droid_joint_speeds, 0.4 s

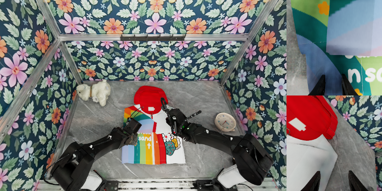R joints 41 90 49 1 34 -19, 372 -112 124, 84 -1 -54, 37 -72 59, 50. L joints -38 83 42 -30 -11 -30, 251 153 35, 36 -4 -93, -10 -100 0, 27. Camera -94 77 902, 61 -1 -79, -1 -100 0

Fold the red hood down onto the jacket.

[-0.41, 0.19, 0.41, -0.34, -0.61, 0.36, 0.42, 0.00, 0.00, 0.00, 0.00, 0.00, -0.01, 1.00]
